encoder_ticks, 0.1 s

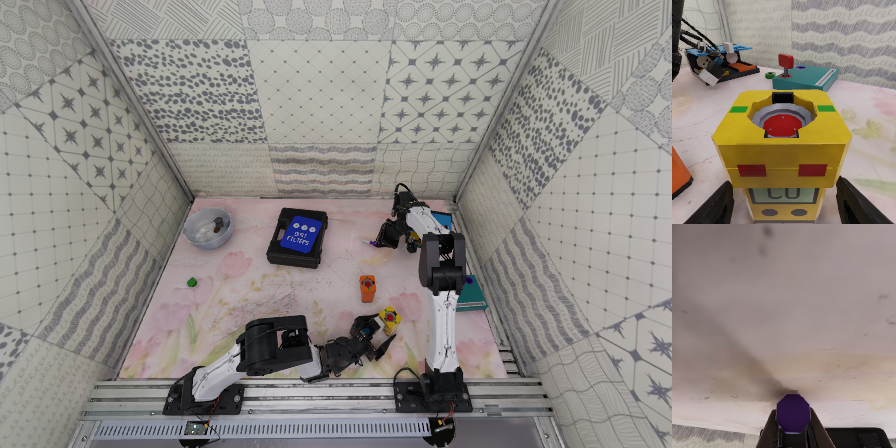R joints 3 136 111 -54 -25 113, 494 -212 23, 14 43 -89, -95 32 0, 19. L joints -77 136 52 77 -22 -1, 175 -191 34, 56 -82 -12, -82 -57 -2, 73. Camera -106 -40 878, 63 -1 -78, -1 -100 1
2080,3592,3307,1430,1765,3330,19,1169,3595,2638,2924,1800,2042,73

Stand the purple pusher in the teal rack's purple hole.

2089,3580,3332,1398,1767,3339,8,1149,3464,2529,2898,1781,2034,74
